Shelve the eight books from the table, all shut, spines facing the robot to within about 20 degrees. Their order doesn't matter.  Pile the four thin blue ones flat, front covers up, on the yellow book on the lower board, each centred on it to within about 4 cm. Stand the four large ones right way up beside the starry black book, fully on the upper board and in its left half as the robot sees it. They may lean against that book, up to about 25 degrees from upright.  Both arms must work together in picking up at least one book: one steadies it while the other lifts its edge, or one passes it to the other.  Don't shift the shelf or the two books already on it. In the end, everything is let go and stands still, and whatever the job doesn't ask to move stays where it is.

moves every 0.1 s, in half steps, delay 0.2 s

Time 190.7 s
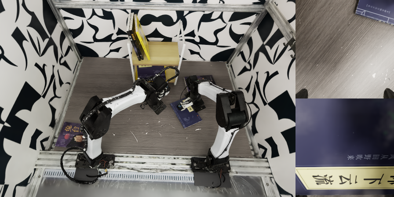C560 R580725368522597509461501592089 L516702355524595520564500423090

R518448480491504504500
R523422499500508504500
R518428512506506504500
R513446510508504503500
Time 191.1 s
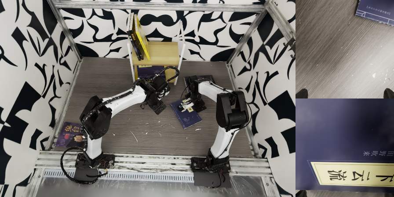C560 R581723366522597504461506592089 L516702355524595520564500423090

R503472497
R501486493
R501486497
R502486499
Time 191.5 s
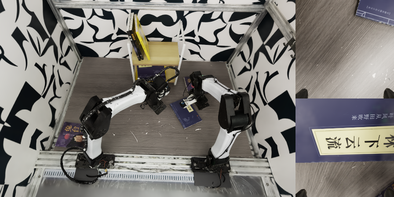C560 R583717367522597505463504593089 L516702355524595520564500423090

R500486500
R500488500
R500494500
hold
